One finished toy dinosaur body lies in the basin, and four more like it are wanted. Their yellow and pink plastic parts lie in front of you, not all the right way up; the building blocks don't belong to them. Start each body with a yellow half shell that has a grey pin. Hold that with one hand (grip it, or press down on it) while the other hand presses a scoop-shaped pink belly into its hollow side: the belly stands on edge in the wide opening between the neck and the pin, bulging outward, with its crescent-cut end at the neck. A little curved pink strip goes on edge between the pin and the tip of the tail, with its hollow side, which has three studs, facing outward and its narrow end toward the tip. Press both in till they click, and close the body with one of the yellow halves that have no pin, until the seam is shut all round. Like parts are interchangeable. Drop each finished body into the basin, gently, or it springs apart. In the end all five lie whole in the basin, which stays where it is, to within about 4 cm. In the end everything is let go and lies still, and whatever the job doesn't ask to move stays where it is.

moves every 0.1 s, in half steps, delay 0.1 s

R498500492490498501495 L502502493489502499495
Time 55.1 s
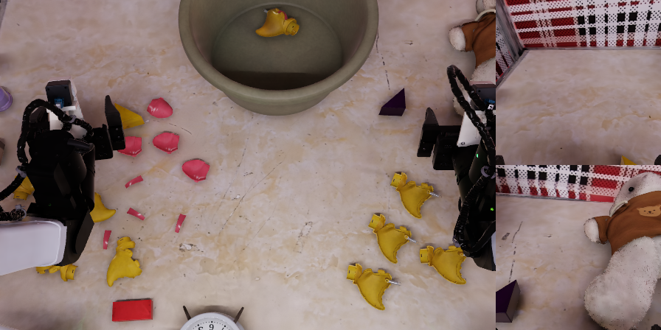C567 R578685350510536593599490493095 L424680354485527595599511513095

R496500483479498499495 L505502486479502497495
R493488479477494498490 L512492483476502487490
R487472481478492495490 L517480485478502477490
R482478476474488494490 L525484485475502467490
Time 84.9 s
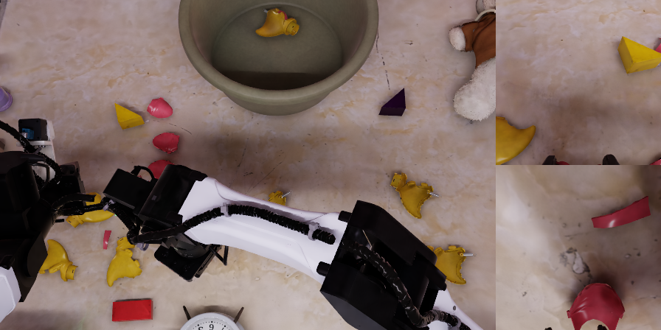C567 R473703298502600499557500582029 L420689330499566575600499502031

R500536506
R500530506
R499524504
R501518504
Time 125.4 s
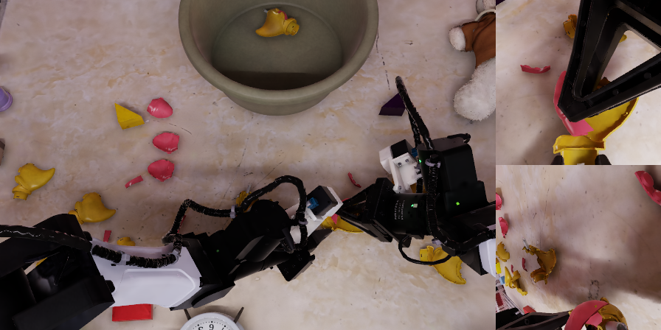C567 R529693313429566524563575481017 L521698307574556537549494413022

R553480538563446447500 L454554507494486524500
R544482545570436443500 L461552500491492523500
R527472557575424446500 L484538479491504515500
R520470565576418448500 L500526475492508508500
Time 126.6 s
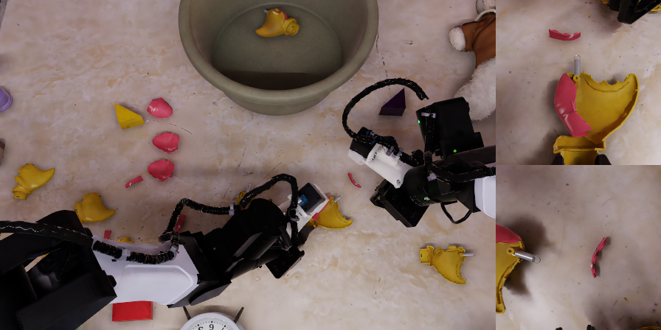C567 R544701321462591518559509580016 L515704310564564542556498417022

R481474546526490506500
R480472544524494506500
R480472544522496507500
R482472542522496507500
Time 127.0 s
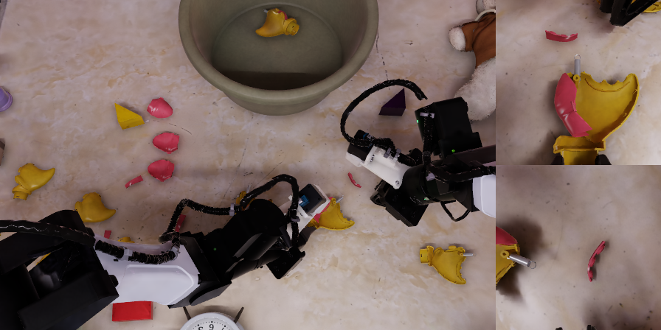C567 R544702322462591519555506583016 L515704310565564541556497417022

R482472542520496507500
R483474537518496508500
R486476533516498506500
R486478526512498505500
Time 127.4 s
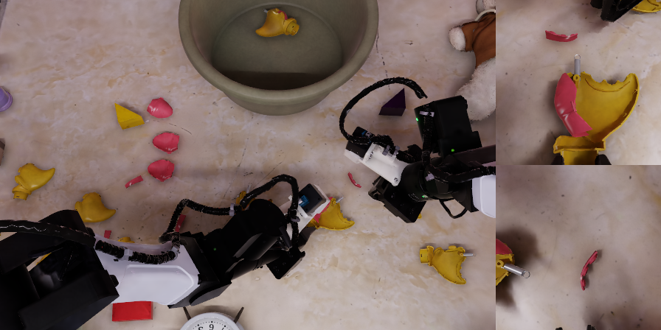C567 R543701324461589522555503584016 L515704310565564541556497417022

R490482517507498504500
R494488510
R498496500
hold
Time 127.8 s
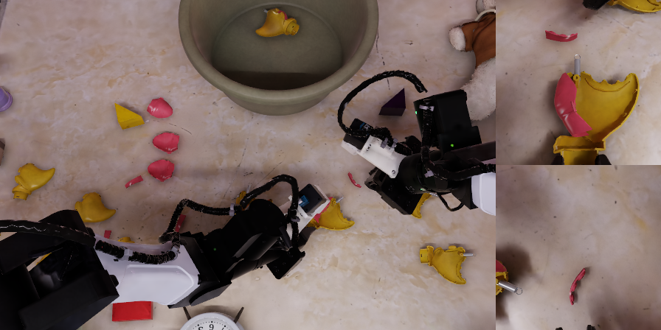C567 R542698327460588526554500584016 L515704310565564541556497417022

hold
hold
hold
R490514509500500500509 L500496500505502513500
R480528517500498500509 L502494500510504524500
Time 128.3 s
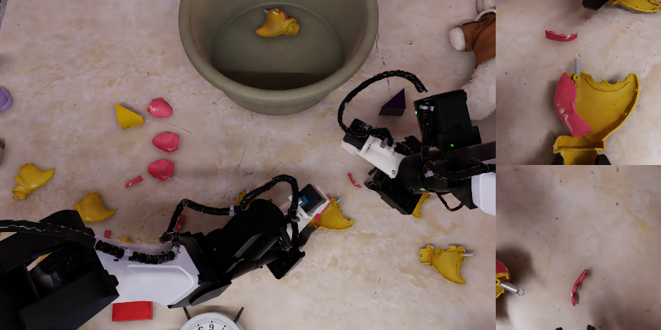C567 R541698327459587526553500585018 L515704310565564541556497417022

R474538521500498500505 L502494500515504533500
R476542518 L500494500518504539500
R482534517 L495494503520504540500
R484528518 L494496508523504542500
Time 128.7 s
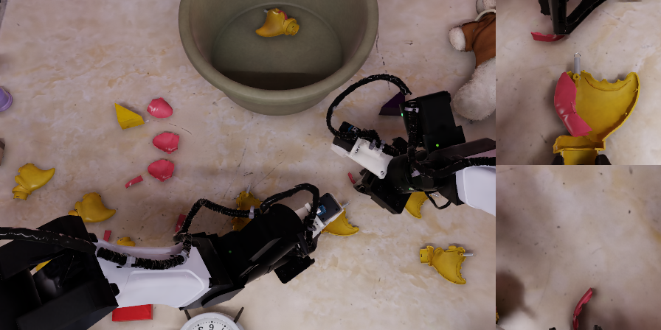C567 R538703329458588524551501586024 L517704308558569543551510415022

R489524513 L490496511516500531500
R494522510 L489498513512498522500
R498516507 L487498516507496513500
R501514504 L489498515506494509500
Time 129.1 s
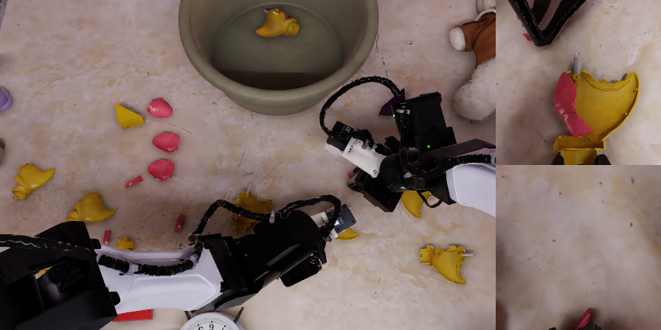C567 R536706330457587525551500586024 L518704307551573545546521414022

R500512502 L489498515504494507500
R502512500 L489496515504494507500
R502512500 L491498513503494505500
R502512500 L496498507503496503500
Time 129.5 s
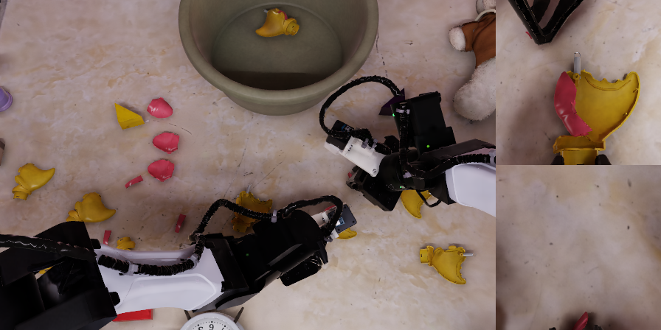C567 R536706331457587526551499586024 L517704308549574547546524414022

R502512500 L499498504
R504508499 L501496504
R504504499 L501498504
L502498501
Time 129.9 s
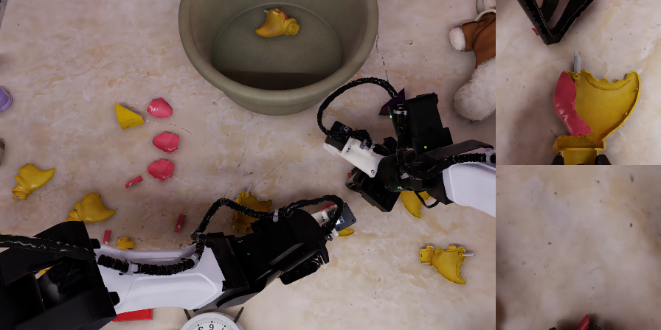C567 R536707331458587526552500585024 L516704308547574548547525415022

L504498499
L504496499
R501502496 L502496501
L502496501
L502498501
L504496499
L504496499
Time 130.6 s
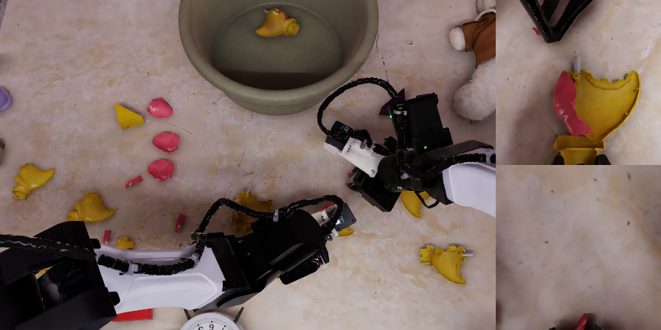C567 R536707331459587526553500585024 L516704308547574548547525415022

L504498499
L502498501
L502498501
L502496501
L502496501
L502498500
L504498499
L504498499
R500500500500498500495
R500498500500500500495
R500498500500500500490
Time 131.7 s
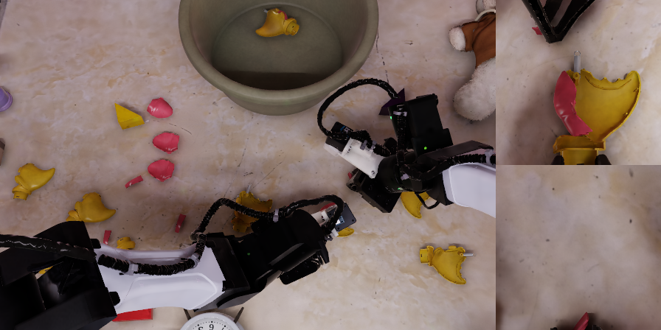C567 R536707331459587526553500585021 L516704308547574548547525415022

R500500500500500500490
R500500500500500500492
R500500500500500500494
R500498500500500500495
